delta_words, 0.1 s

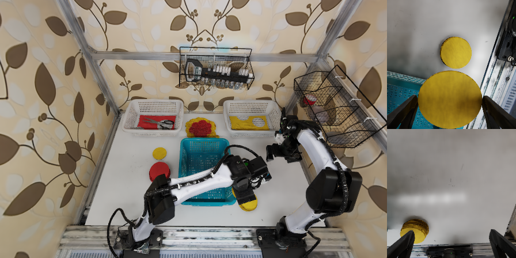R 403 749 403, 0 100 -1, 100 0 -6, 93. L 205 737 258, 29 95 6, 22 0 -98, 81. Camera 900, 0 79 62, 100 0 0

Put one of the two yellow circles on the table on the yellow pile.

R right 0 open 1 L right 32 down 9 near 2 cw 3 close 3
